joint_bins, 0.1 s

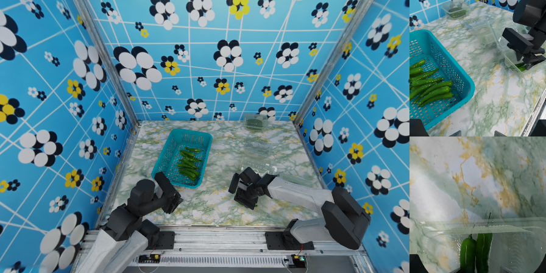R joints 42 80 40 -34 -7 -25, 167 -151 15, 11 27 -96, 92 -38 0, 51. L joints -30 23 38 -47 17 11, 132 180 175, 55 -66 -51, -77 -64 0, 44. Camera -123 60 875, 64 1 -77, 0 -100 -1

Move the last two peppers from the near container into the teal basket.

128 128 128 128 128 129 159 128 128 128 128 128 128 151
